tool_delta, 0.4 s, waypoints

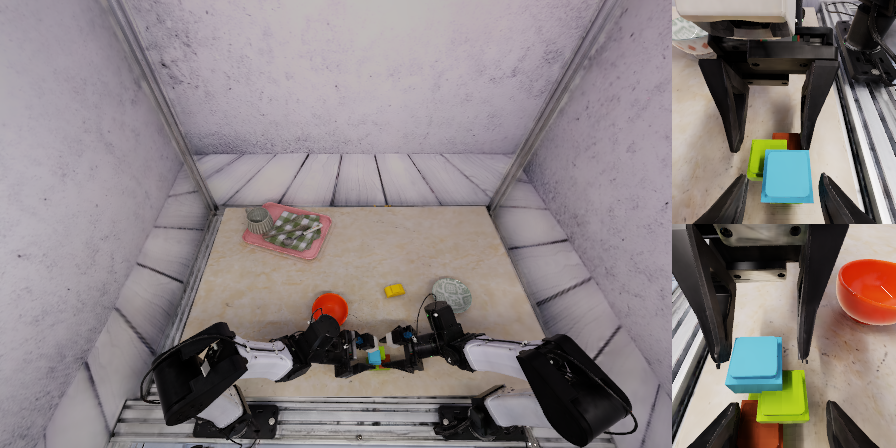R 134 841 250, -88 47 -1, -1 0 100, 57. L 83 821 234, 87 49 5, 5 1 -100, 48. Camera 895, 0 76 65, 100 0 0

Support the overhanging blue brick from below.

R500497495503501499501 L504499499500505501501
